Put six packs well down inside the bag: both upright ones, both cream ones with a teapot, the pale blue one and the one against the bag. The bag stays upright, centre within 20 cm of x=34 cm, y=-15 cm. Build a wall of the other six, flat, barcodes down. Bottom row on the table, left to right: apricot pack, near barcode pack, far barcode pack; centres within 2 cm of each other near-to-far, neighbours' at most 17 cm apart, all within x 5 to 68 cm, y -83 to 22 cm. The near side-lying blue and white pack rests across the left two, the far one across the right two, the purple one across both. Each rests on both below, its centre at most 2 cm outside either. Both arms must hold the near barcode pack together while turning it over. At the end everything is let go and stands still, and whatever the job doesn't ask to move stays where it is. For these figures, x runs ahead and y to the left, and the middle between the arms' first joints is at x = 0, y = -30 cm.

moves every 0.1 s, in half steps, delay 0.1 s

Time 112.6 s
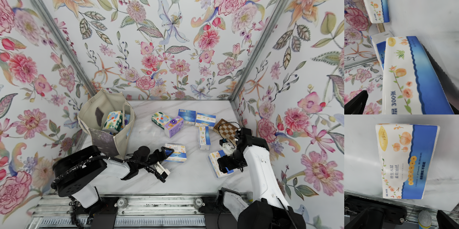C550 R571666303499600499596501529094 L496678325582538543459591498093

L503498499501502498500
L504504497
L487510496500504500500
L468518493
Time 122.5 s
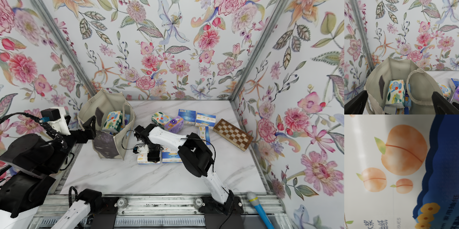C550 R474687325502600496497504600077 L411593326499509600600501501094

R502498519505502503500
R503500517
R503498517
R504498515
R504498515
R504498511
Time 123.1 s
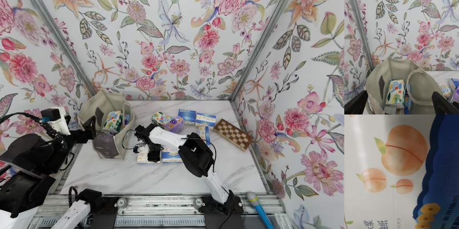C550 R474687326501600497497503600077 L411593326499509600600501501094

R501498507
hold
hold
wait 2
R500498500500500500519
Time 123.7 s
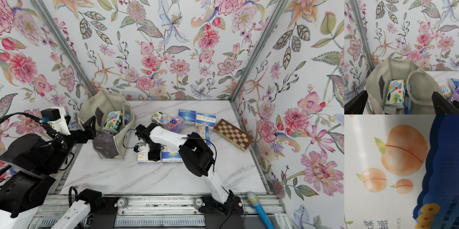C550 R474687327501600498498502600077 L411593326499509600600501501094

R500498500500500500519
R498498499500500500512
R498498495
R498498495
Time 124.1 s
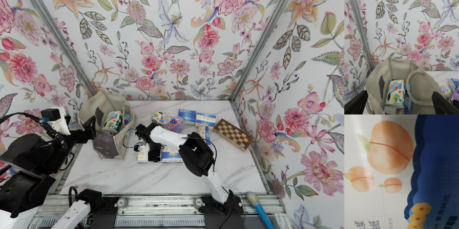C550 R474687328501600499498501600094 L411593326499509600600501501094

R498498495
R502498492
R504498491496500498500
R511488487494500495500
R516474486493500492500
R507446490495504497500
R495420497499510502500
R519408512499530506500
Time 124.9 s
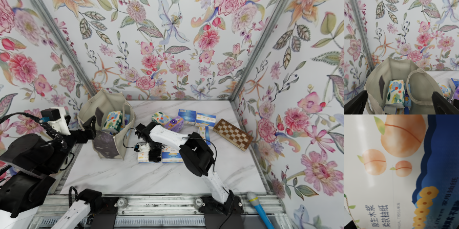C550 R475682327503600497498503600094 L411593326499509600600501501094

R551406519498550508500
R601426521496570507494
R632444523496584504494
R640462519496592504494
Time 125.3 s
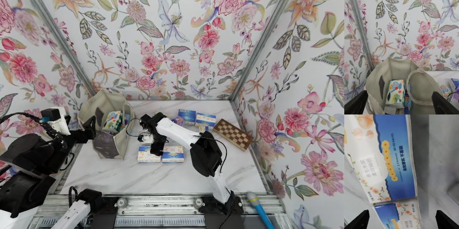C550 R488670332500600499527501596089 L411593326499509600600501501094

R631472520502594505500
R623472523509594509500
R616470531517594511500
R615468537525596512500
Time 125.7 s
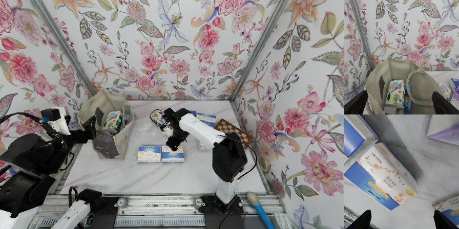C550 R511666335499600500568501573087 L411593326499509600600501501094

R616470540529596514500
R616474540533596514500
R615474544538596514500
R611480542540588513500
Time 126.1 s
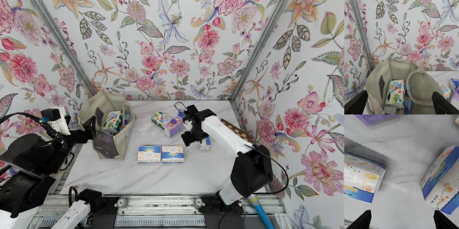C550 R532662338497599515595498531087 L411593326499509600600501501094

R609484541541582512500
R579504535530560508500
R549518531520542505500
R520518528513522502500
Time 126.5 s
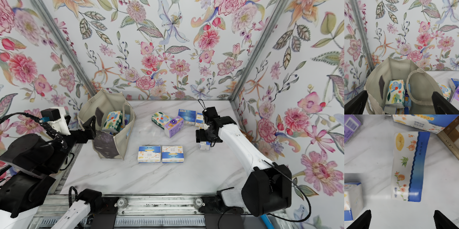C550 R548662340501596528600500496087 L411593326499509600600501501094

R505508522510512503500
R501500521509506500500
R500498518509506500500
R501500516506504501500
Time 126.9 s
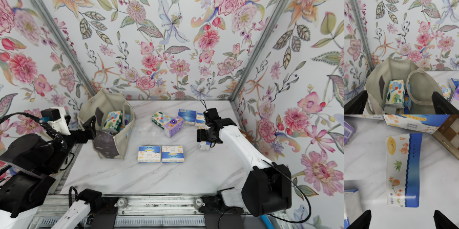C550 R548663341501596529600501494087 L411593326499509600600501501094

R502500514506504501500
R501500512
R501502507
R503502504
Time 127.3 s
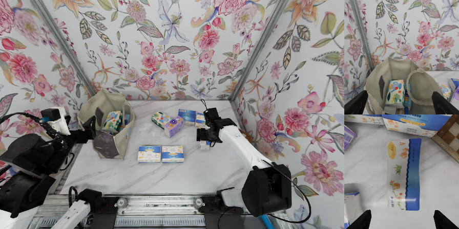C550 R548663343501595532600501492087 L411593326499509600600501501094

hold
hold
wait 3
R501508516504500500500
R501514534513500500500
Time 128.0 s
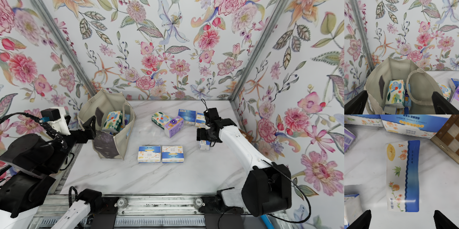C550 R548663343501595533600501492087 L411593326499509600600501501094

R505548534509500500500
R507580530
R506590519499500497500
R502582514498498499500
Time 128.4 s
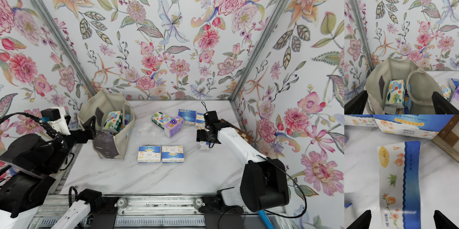C550 R550675345503595532599501489087 L411593326499509600600501501094

R498548517
R498528517504496500500
R497510514
R496504512
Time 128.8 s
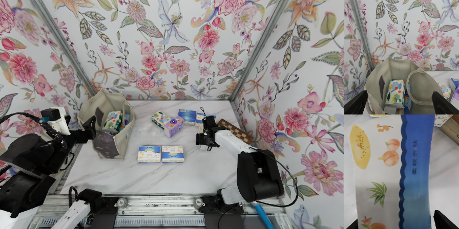C550 R550682346503595532599500489087 L411593326499509600600501501094

R496504507
R498504504
R497504501500496500494
R497504501498496499494
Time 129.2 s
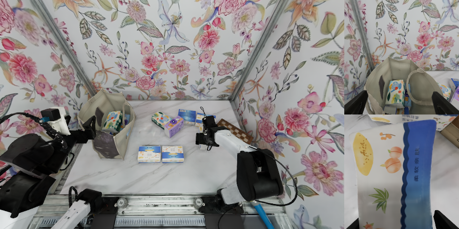C550 R550682347503594533599501490084 L411593326499509600600501501094

R497504501498498499487
R497502501498498499487
R497498501500498500487
R499496502502500501487
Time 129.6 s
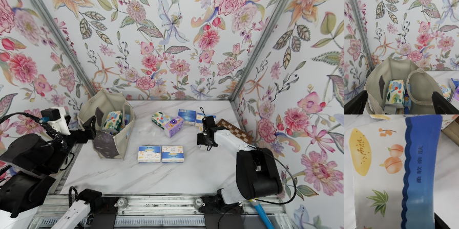C550 R550683347503595532600500491067 L411593326499509600600501501094

R499496502502500501487
R497496501502500501487
R497496501502500501487
R499496502502500501487
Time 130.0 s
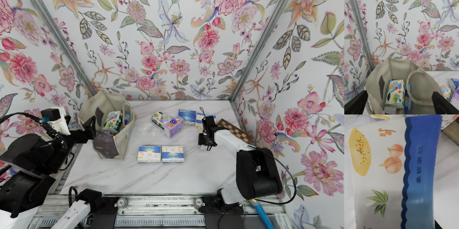C550 R550683347503595532600500491055 L411593326499509600600501501094

R499496502502500501487
R499496502502500501494
R499496502502500501494
R499496502502500501494
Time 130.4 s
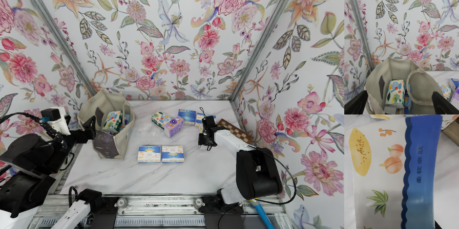C550 R550683347503595532600500491055 L411593326499509600600501501094

R499496502502500501504
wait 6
R501492485493500501500 L520504505496510494500
R504488469485500499500 L539508511492520485500
R491444487493500505500 L578508528483534476500
R479400514504498513500 L610510539475548470500
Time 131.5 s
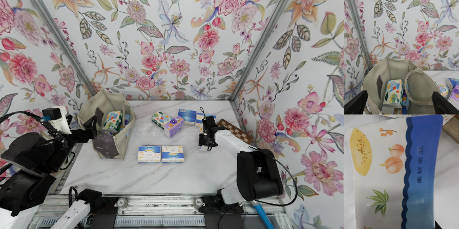C550 R550681344503596529600500491055 L415593328505512599600497496094

R454362544528494529500 L635512547470554467500
R435350555542490541500 L641516548466554465500
R420360545547484550500 L647514542464552464500
R412366546547478553500 L646510539463550462500
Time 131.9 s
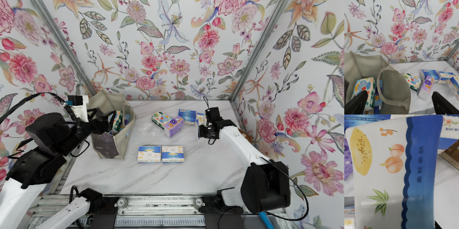C550 R543659352487587547599517497055 L436596338533526591594480472094

R408360550553474555500 L646506535463546462500
R404346553560470554500 L647508533461542462500
R413346548558472549500 L649502527463540462500
R422348544556476544500 L649502527463538462500
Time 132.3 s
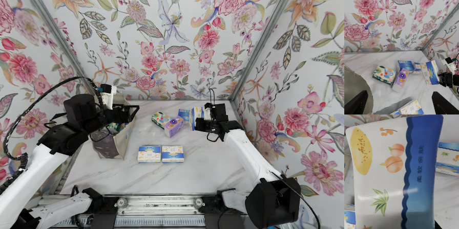C550 R532642357462568562591538514055 L459599347556536575581459459094

R407362516546478534500 L648502531465534462500
R391374490539478526500 L649496534467530463500
R400396477529482519500 L645498536473526469500
R428416482521488515500 L640506538479522474500
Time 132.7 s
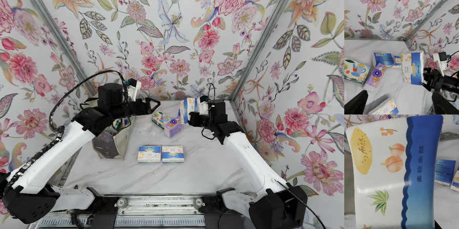C550 R516628355445552565583546533055 L482602355571540558568440458094

R470442503515500510500 L606510528487516482500
R489460513510504507500 L575508520493510487500
R496468516509504504500 L539496506498506490500
R495468515511502505500 L520482501502504492500
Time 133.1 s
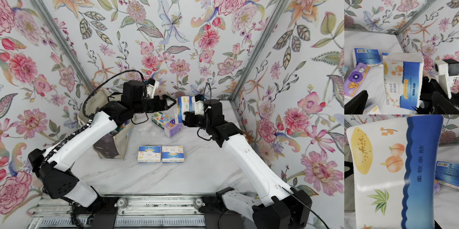C550 R514624353443550566581547534055 L496607359576541551563433459094

R495468515511502505500 L513478497504504493500
R495468515509502504500 L513482497504504493500
R496472513509502504500 L511488496503504495500
R495480511507502504500 L511492496
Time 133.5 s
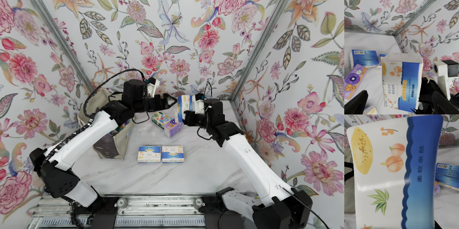C550 R513621354443547568581547535055 L496605359577538551561433458094

R496496507 L508494497
R496506503 L508498497
R499508502 L504500500
R499510502
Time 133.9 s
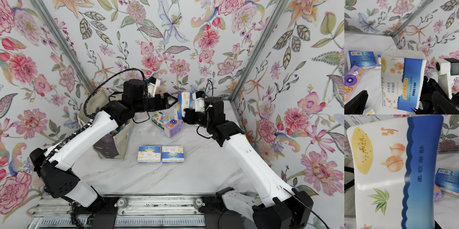C550 R513619355443544569580548536055 L497604359578537550559432457094

R500508500
R500508500
R501506498
R501504498
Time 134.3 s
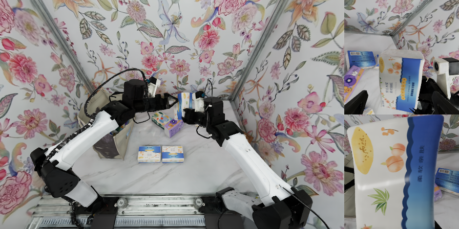C550 R513620355443545569580548536054 L498605359579537550559432457094

R501504498
R501506498
R501506498
R501504498 L503502508499498502500
R501504498 L508502515501496503500
R501504498 L520508523
R501504498 L530518526502496505500
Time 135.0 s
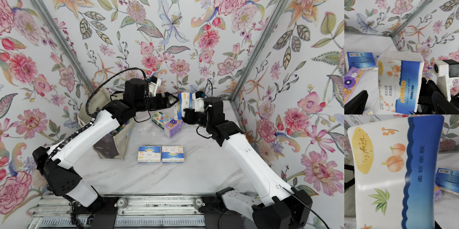C550 R513620355443545569580548536054 L499604361579536550559432456094

R501504498 L527520522
R501504498 L519516516
R501504498 L506504510
L499492506
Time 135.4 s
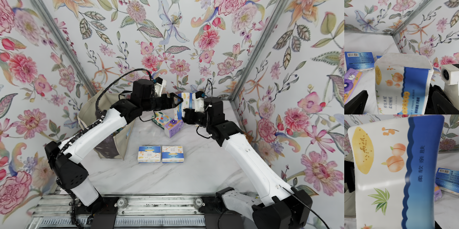C550 R513620355443545569580548536054 L503609363578539549561433457094

L498490504
L499494502
L499496502
L499496502
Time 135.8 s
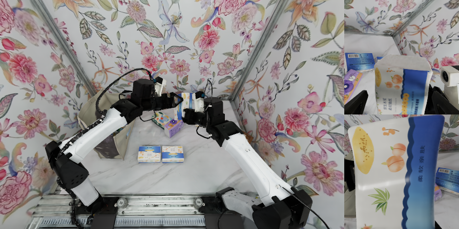C550 R513620355443545569580548536054 L503608363577538550561433457094

hold
L497496501
hold
hold
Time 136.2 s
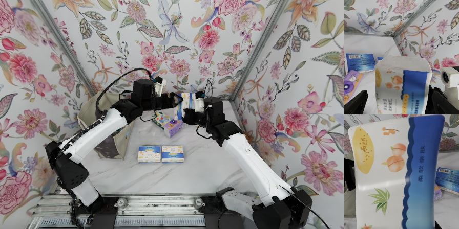C550 R513620355443545568580548535054 L503608364577538551561434457094

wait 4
L504500504
L512502508
L520508514
L527520518
L532532521
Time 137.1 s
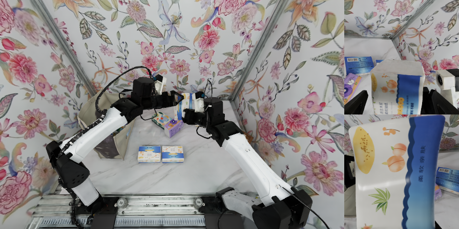C550 R513620355443545568580548535054 L505605365578536552560434455094

L533536523
L533532523
L532528521
L530524517
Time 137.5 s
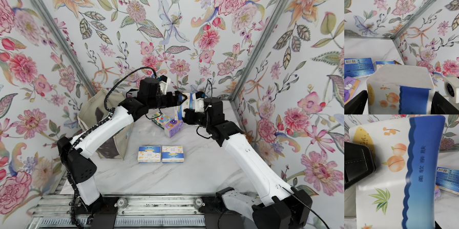C550 R513621355444546569581547534054 L509609368577537552561434456094

L525522512
L516516508
L511514505
L507512504
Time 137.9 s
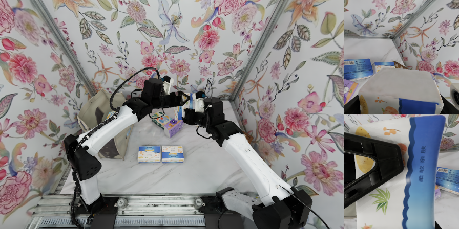C550 R513621355444546569581547534054 L512610369577537552561435456094

L507512504
L507512504496500498494
L507512504496500498494
L508512502496500498487
L506508501496500498487
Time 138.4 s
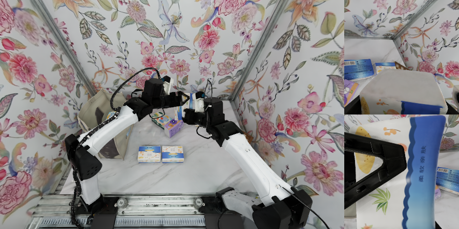C550 R513621355444546569581548535054 L512611370576538552562435457085

L505504498496502498487
L504504497498502499487
L504502497498502499487
L504502497498502499487
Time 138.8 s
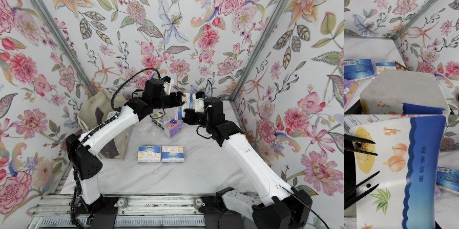C550 R513621355444546569581548534054 L512611370576538552562435457077

L504502497498502499494
L504502497498502499494
R497498501 L504502497498500499494
R497498501 L502502496498500499504
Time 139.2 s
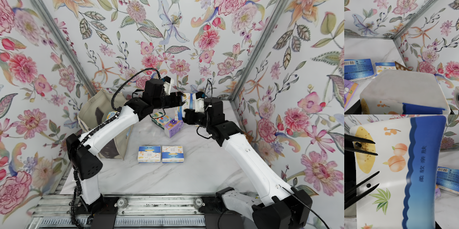C550 R513621355444546569581548534054 L512612370576538552562434457077

R497498501
R497496501
R497498501
R497498501
R497498501
R497498501
R497498501
hold
R497498501
hold
R497496501
R497496501
R497496501
R497496501503498499531
R497496501503498499531
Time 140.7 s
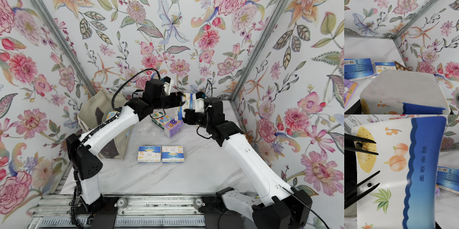C550 R513620355443545569581548535066 L512612370577538552561433458077

R500500500501500498518
R509510500495504497500 L492494507
R509510500495504497500 L491494509
R509510500495504497500 L491494509
R507512499493504496500 L491496509
R508514497493502496500 L492496507
R512518484489500495500 L496496504
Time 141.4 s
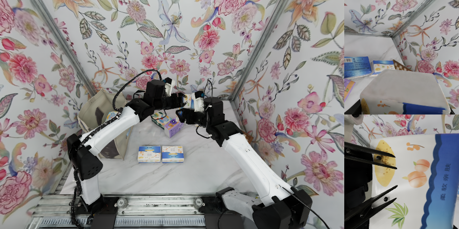C550 R512619355441544568579548538084 L514612369577538551561433458077

R519518471486498493500 L496496504
R539502444489496490500 L494502504503500504500
R558484419493494487500 L493506501503502508500
R585464442499492475500 L485526490505506522500
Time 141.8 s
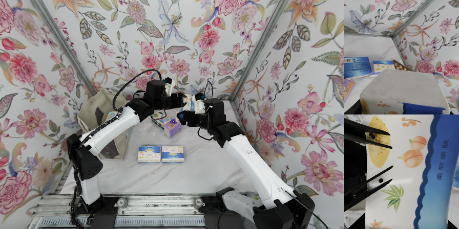C550 R516620349442548566580546537084 L513613369577539550561434457077

R598460473500490464500 L479542480505510536500
R606474524496486453511 L470558461507520553500
R607502551489480445511 L463564444513530564500
R586550570479466447506 L459570430515540572500
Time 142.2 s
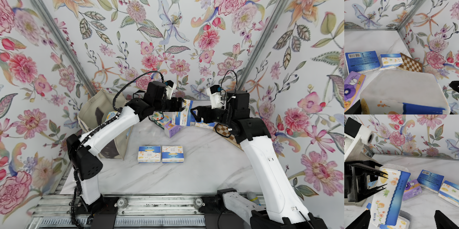C550 R534606353451552570587528541094 L510620365572552545569448450077

R565580577474456449500 L456574418514546579500
R525616571471444459500 L453572410514554579500
R498632566472436466500 L451570406513560578500
R474644556477432475500 L445578408509566576500
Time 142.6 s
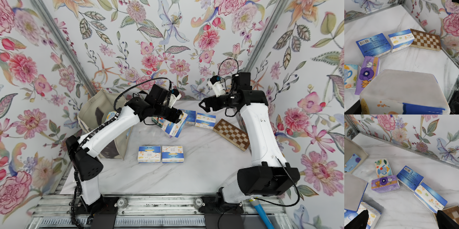C550 R542619371452570553581512557094 L505630354560573534567477429077

R463642556481430479500 L440580410505568576500
R450638556490430484500 L442584411500572572500
R442632558497428487500 L442586411496576572500
R438630561505430489500 L452580418497576564500
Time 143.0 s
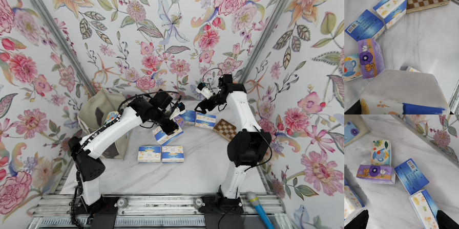C550 R536640384446577533559507580094 L499639342543588519543498410077

R439628564511430492500 L460570429498574557500
R441628560513436496500 L468582439496562545500
R444628555515442496500 L471596450495550538500
R455606531507456499500 L469612460492532530500
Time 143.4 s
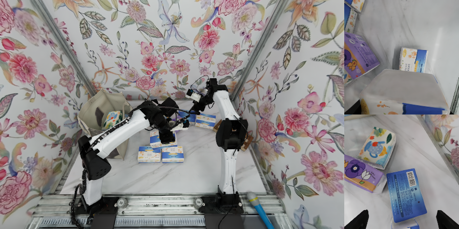C550 R527659398441577523531494595094 L497650334528596507511504401077

R467580517504468500500 L469616469491518522500
R480546499498482504500 L473594478495508515500
R488526487494490504500 L479568483497504510500
R492520485491494504500 L486538488499502506500
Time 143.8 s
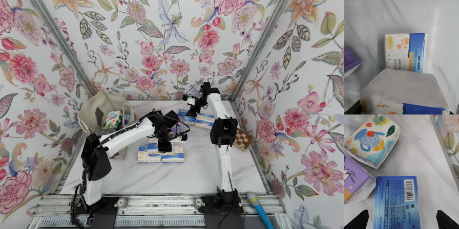C550 R524667402440577521519488597094 L493668330518598500504499400077

R493520483489496504500 L486522488
R493520483487498504500 L487508487
R493520483487498504500 L483506485498500508500
R495522482487500504500 L483500485498500508500
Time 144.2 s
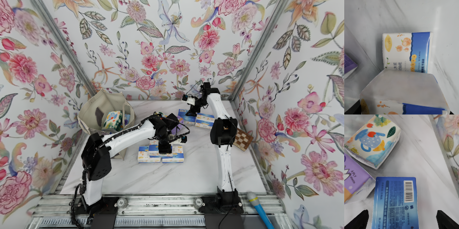C550 R523666402439576521518487598094 L494671330519598501503500400077

R497522483487500503500 L481500484496500507500
R498518486488500501500 L482500482496500507500
R500512491494500499500 L480500481496500507500
R500508496 L482500482496500507500
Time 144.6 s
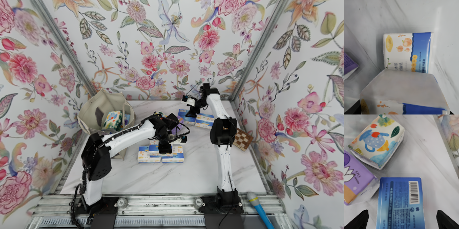C550 R523669400438577517517493598094 L493671330519598501503501400077

L484498483496500507500
L488498487497500505500
L489498490
L492498494
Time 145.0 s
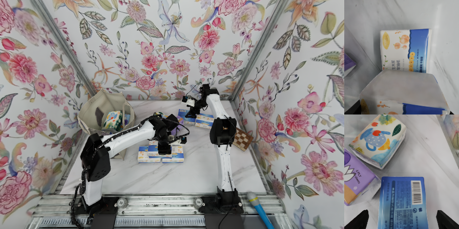C550 R523670400438577516517494598094 L492671329517599501503500400077

R501496503 L496498496
R501494503
R503492504
R503494504
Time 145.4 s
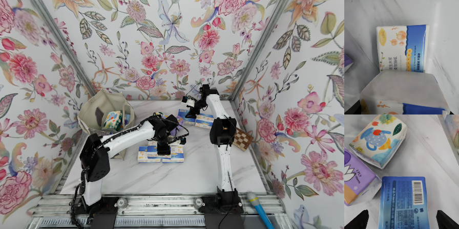C550 R523670400438577516517494598094 L491671328516599500503499400077

R503492504 L503498504
R501494503 L503498504
R501494503 L503498504
R501494503 L503498504
R502494501 L503498504
R502494501 L503498504
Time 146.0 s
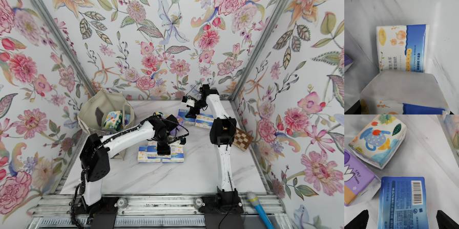C550 R523670400438577516517493598094 L491671328516599500503499400077

R502494501
R495502515506502501500 L502498501501500498518
R488508528511502501500 L502498501500500500518
R478542527509500500500 L498500499499500502512
R466578519503500499500 L496500496
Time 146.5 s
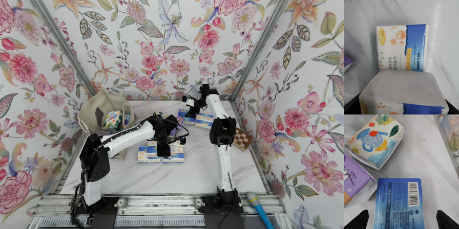C550 R522670403438576520517488598094 L491671328516599500503499400093

R466598510494500499500 L490492493496500504500
R470596507492502498500 L486482488495500506500
R481576511494502499500 L493452492495496502500
R493570505492504498500 L504426497496490496500
